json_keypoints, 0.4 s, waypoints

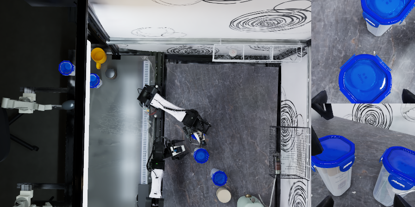R 175 40 146, 91 28 -29, 32 -94 10, 73. L 243 134 190, 25 -36 -90, -90 -43 -8, 94. Camera 23 256 2016, -1 2 -100, 100 2 -1
{"right": {"points": [65.0, 7.1, 181.7, 160.1, 83.9, 141.6, 189.5, -3.6, 151.0]}, "left": {"points": [213.0, 178.2, 298.0, 191.5, 110.1, 185.9, 294.4, 158.8, 194.7]}}

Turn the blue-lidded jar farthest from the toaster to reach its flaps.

{"right": {"points": [49.0, 42.2, 152.0, 147.8, 123.0, 136.0, 176.6, 35.3, 137.7]}, "left": {"points": [212.9, 178.4, 297.9, 191.2, 110.1, 185.9, 294.4, 159.2, 194.6]}}
